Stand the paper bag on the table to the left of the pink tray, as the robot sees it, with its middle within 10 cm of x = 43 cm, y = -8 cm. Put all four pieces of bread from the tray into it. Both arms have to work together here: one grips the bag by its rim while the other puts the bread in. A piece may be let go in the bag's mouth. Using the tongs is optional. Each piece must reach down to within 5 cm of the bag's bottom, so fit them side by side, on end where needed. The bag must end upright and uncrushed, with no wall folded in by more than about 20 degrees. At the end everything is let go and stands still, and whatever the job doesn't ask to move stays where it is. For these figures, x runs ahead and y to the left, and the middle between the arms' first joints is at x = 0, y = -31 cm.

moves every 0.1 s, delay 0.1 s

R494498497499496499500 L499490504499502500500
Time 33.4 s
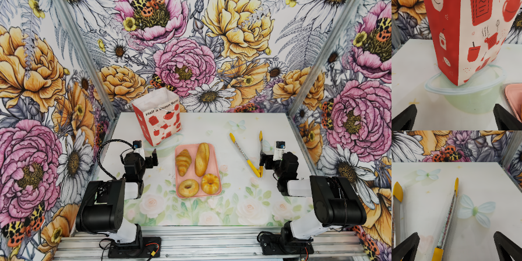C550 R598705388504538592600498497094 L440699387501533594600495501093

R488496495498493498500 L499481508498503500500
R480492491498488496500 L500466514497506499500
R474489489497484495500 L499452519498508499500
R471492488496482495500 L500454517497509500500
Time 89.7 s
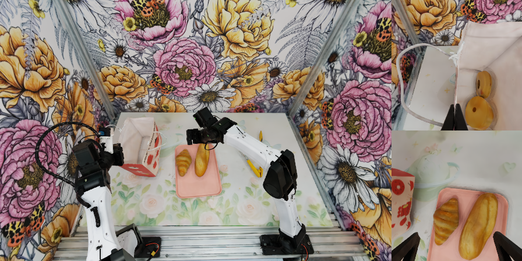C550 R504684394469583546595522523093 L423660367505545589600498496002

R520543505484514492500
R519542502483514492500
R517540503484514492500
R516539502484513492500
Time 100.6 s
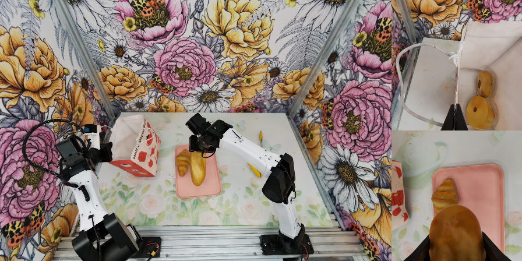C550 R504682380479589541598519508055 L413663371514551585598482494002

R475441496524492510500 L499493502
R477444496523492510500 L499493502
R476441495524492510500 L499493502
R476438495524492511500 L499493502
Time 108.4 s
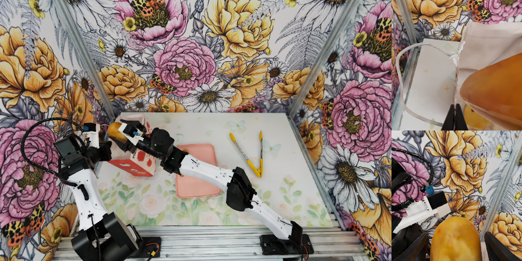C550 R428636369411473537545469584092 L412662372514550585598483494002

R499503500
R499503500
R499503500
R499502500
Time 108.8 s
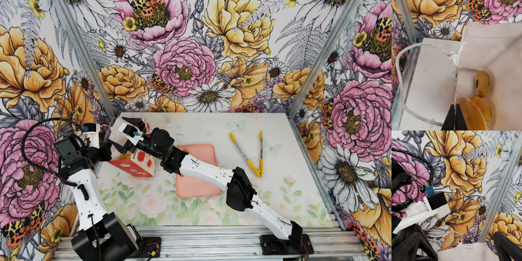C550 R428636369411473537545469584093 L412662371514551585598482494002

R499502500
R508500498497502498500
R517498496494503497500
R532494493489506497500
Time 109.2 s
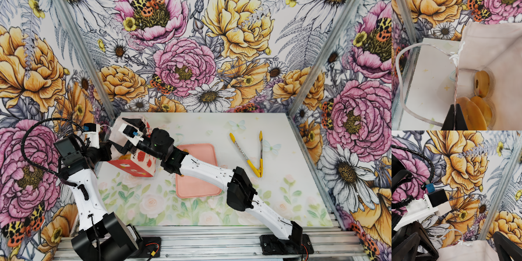C550 R428638369410477538544469584093 L412662371514551585598482494002

R543481492486510499500
R538476494489510502500
R537483497487511502500
R534503497483512499500
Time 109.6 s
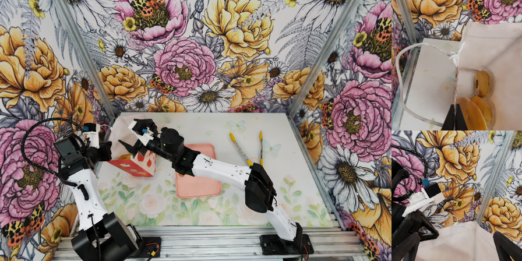C550 R440634367413485547549476584093 L412662371514551585598482494002

R531529501477514494500
R529539504475515493500
R526543508475516493500
R526547510475517493500
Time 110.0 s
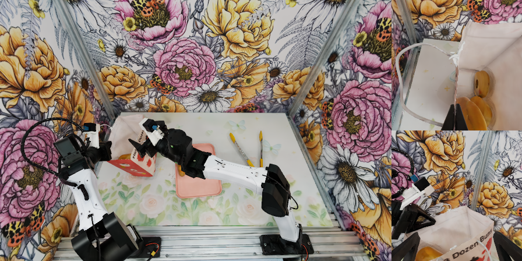C550 R452638367420501560559491580093 L412662372514550585598483494002

R525548511475517493500
R525549510475517493500
R526549510475517493500
R528548509475517493500
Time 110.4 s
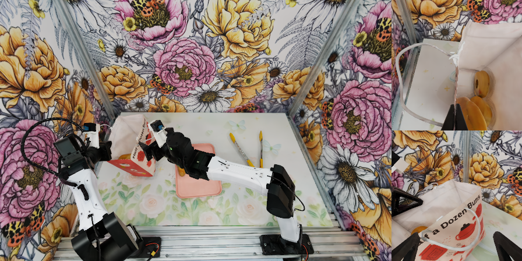C550 R458649370429519568569503572093 L412662372514550585598483494002

R530548510475517493500
R530546510476517493500
R531544511476518493500
R531542513477519494500
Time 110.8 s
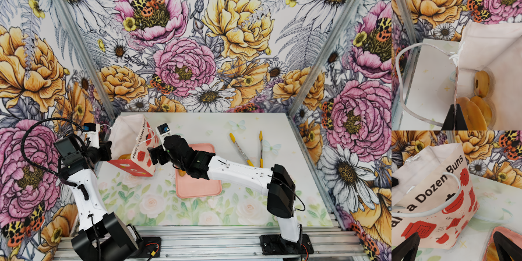C550 R465663371441541569579513560093 L412662372514550585598482494002

R529543513477519494500
R528551512476518492500
R527560512475518490500
R528565511474517488500
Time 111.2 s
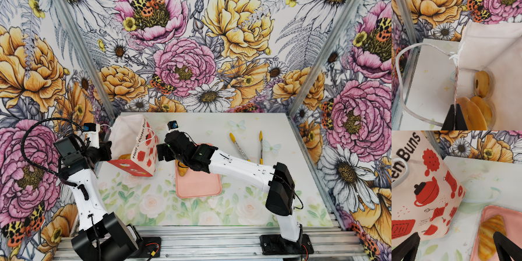C550 R473669374453557568588521543093 L412662372514550585598482494002

R527566508473516489500
R526563506473516489500
R522560503474515490500
R519556501476514491500
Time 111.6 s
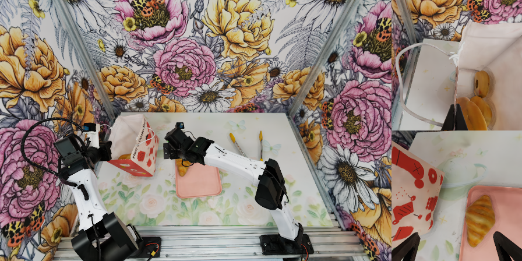C550 R480683379469575559595522523093 L412662372514550585598483494002

R516550498479511492500
R514545497481509492500
R511539498483508493500
R509536498486507494500
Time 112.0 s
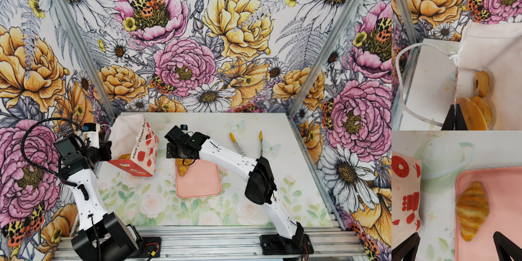C550 R484692380478585548597520509093 L412662372514550585598483494002

R509535497487506494500
R510534496488505493500
R507529498491504494500
R507528499491504494500
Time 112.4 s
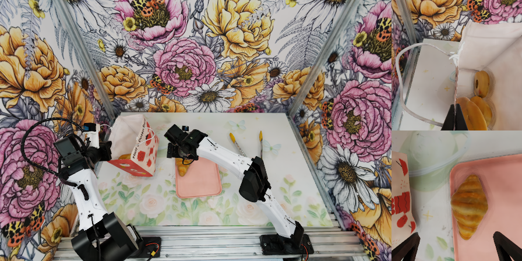C550 R485696380481589541598519503093 L412662372514550585598482494002

R508529498491504494500
R507530499491504494500
R508530499491503494500
R507527498493502494500
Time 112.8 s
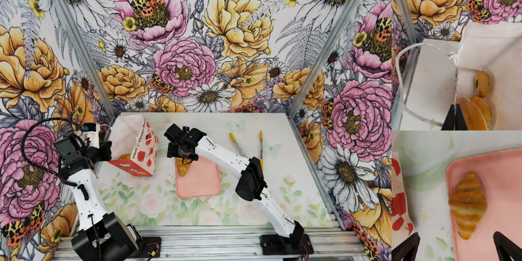C550 R485698381483592537598519498093 L412662372514550585598482494002

R507524497494502495500
R506521497495501495500
R505521498496501495500
R505521498496501495500
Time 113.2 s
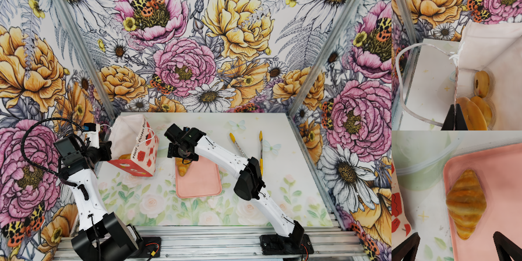C550 R486699380484592535598518498093 L412662372514550585598482494002

R504519499497501496500
R503513500498501497500
R502505501
hold
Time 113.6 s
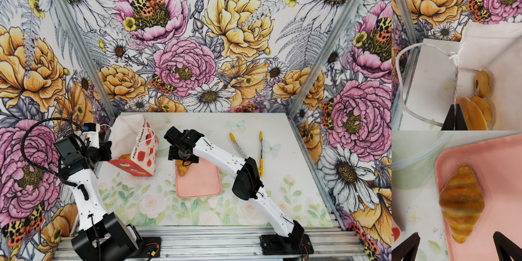C550 R487704380488594532599514496093 L412662372514550585598482494002

R500498501
R499498501
R499498501
hold
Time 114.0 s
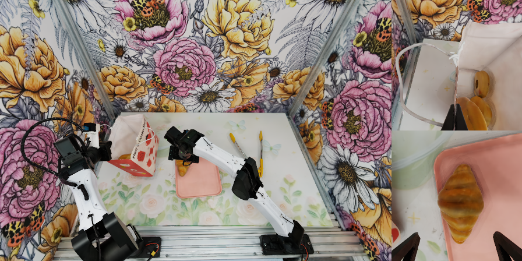C550 R487704380488594532599514496093 L412662372514550585598482494002

hold
hold
hold
hold
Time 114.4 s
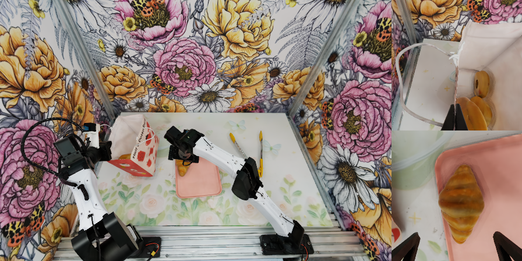C550 R487704380488594532599514496093 L412662372514550585598482494002

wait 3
R501508506
R502515512
R502525518501501500500
R502531520
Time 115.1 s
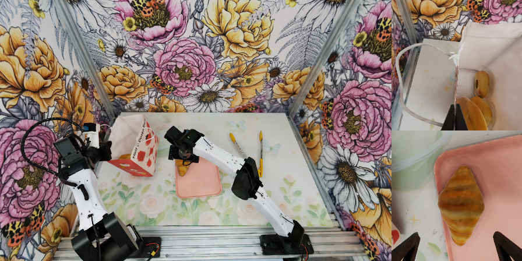C550 R487705381488594532599514495093 L412662372514550585598482494002

R501532518
R499522513
R496516509
R495513507
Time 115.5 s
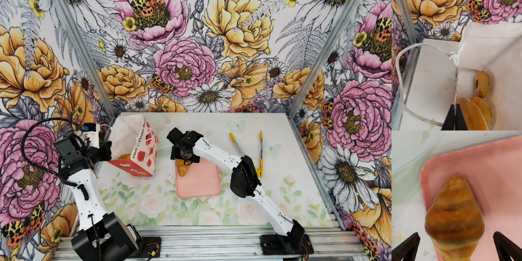C550 R488714386490594532599513493093 L412662372514550585598482494002

R495514506
R497514505
R498514505
R499514505
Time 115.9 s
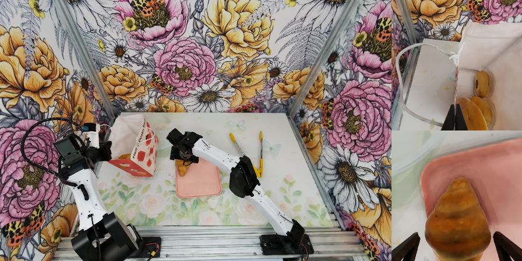C550 R487716388489594533599514494093 L412662372514550585598482494002

R499514505
R498514505
R498512504
R499509503
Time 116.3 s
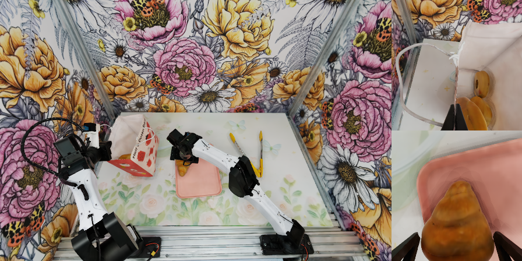C550 R487719389489594533599514493093 L412662372514550585598482494002

R498505502
R498500503
R498500503
R498500502
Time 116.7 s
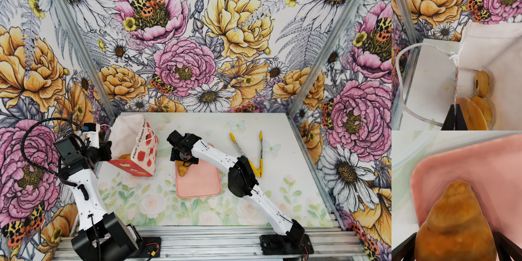C550 R487721389490594533599513494093 L412662372514550585598482494002

R498500502
hold
hold
hold
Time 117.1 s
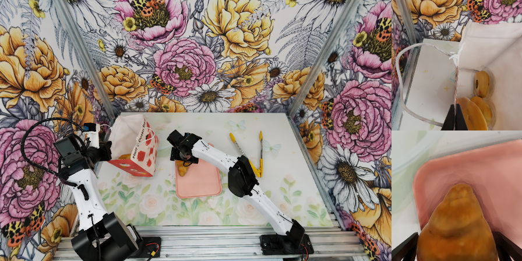C550 R487721390489594533599513495093 L412662372514550585598482494002

hold
hold
hold
R501500499500501499495
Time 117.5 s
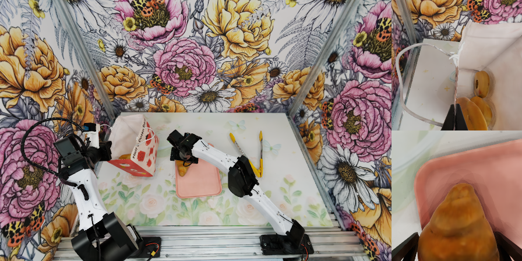C550 R487721390489594533599514495093 L412662372514550585598482494002

R501500499500501499495
R501500499500501499492
R501500499500501499492
R501500500500501499492
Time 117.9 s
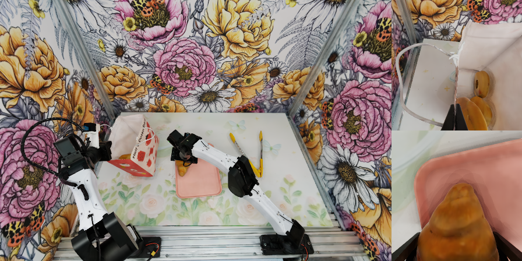C550 R487721389489594533599514495083 L412662372514550585598482494002

R500500500500501499492
R500500500500501499492
R501500500500501500492
R502500500500501500495
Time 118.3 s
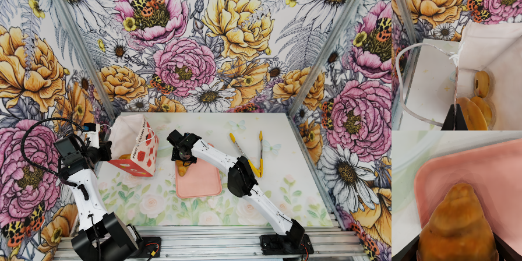C550 R487721390489594533599513495078 L412662372514550585598482494002

R502500500501500500495
R501499500501500500506
R501497500
R501497500
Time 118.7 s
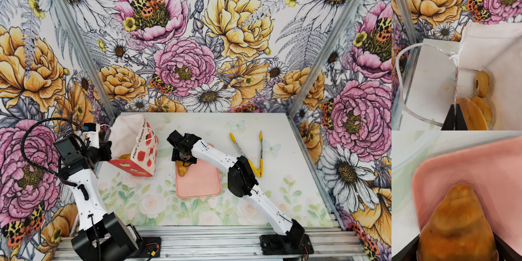C550 R487722390489594533599514494078 L412662372514550585598482494002

R501497500
R504488496
R507478493
R509465489501499500500 L504500505498501501500
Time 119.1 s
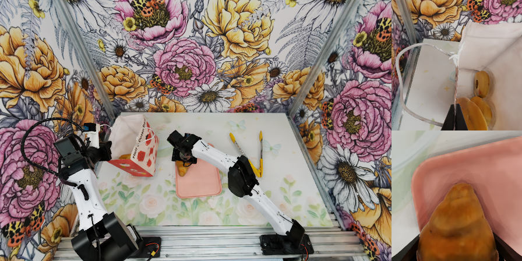C550 R488721389490594533599512494078 L412662372514550585598482494002

R508453488503499502500 L509499509497501502500
R504452490504498503500 L509499510496501502500
R497444495509496506500 L508503511494500502500
R490442498513493508500 L506507511492498502500
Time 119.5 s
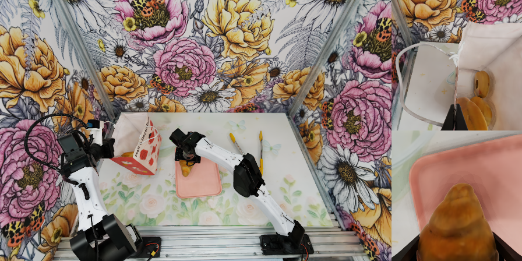C550 R492713386491594533599511494078 L416660374517550585598484490002

R488450498513492508500 L505509510491498502500
R483446501517490510500 L506509510491498503500
R480441505520488512500 L505509511491497503500
R481446507519489511500 L504509509491497503500
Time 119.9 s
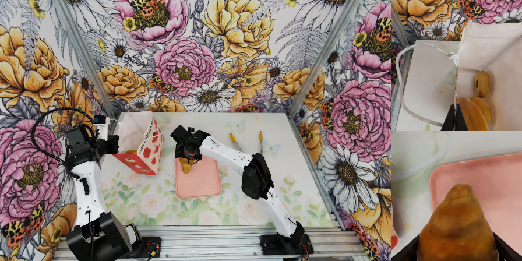C550 R492701384485589542599516502078 L420660378517556581598486489002

R478440509521489512500 L504510510491497503500
R477437509522488513500 L504511510491497504500
R480445507519489511500 L503511509492497504500
R479440506521489512500 L503511509492498503500
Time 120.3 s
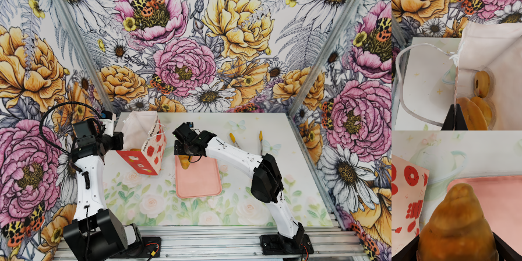C550 R490691385476582552597521512078 L424660381516560578599488488002

R478435507522488513500 L502511509492497503500
R480441505520489512500 L502509508493497503500
R479436505521488513500 L500509505494497503500
R478432505523488513500 L496508501495497502500
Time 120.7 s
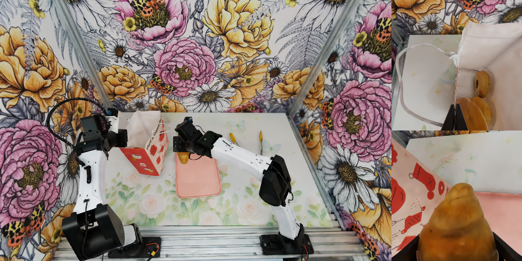C550 R487680386466572561594525523078 L426661384516563576599489488002

R480438504521489512500 L494507500496497502500
R479434503522488513500 L494507501497497502500
R479430502523488514500 L495507501497498502500
R481436501521488513500 L495507501497498502500
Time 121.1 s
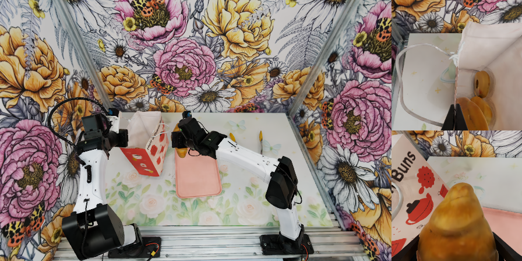C550 R484668388456558569590526536078 L426662383515565575599490489002

R480430500522487514500 L496506501497498501500
R479427499523486514500 L497504501
R481432498521487513500
R481429498522486514500
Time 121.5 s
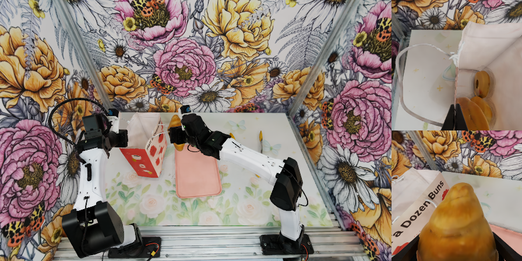C550 R481658389448546572585525546078 L425663384513567573599491491002

R481426498523486515500
R483432498521487514500
R479429497523486514500
R475424498526485516500
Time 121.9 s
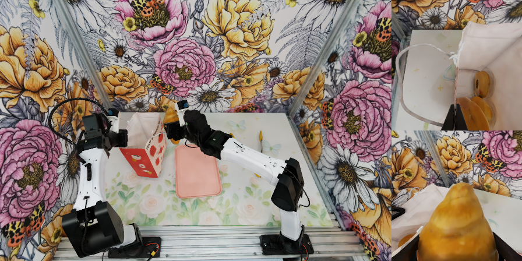C550 R477648389439532572579523556078 L425663384512567573599491491002

R479430498523488515500
R471434501525488515500
R462446504525488514500
R464459504521489512500
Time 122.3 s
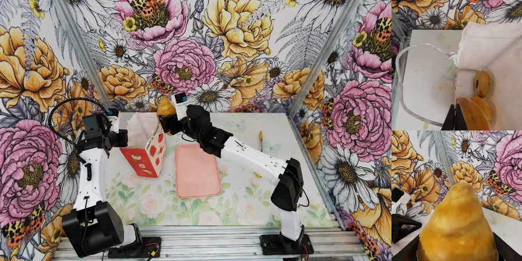C550 R472634389431513571572520566078 L425663384513567573599491491002

R459471503521489511500
R457474501521489510500
R452468501523489512500
R449474497524489513500
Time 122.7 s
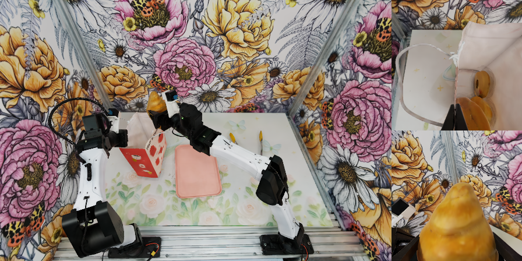C550 R461632394427500568567514573078 L425663384513567573599491491002

R451480493523488512500
R459484490521489511500
R468490488519490509500
R477491487517491508500
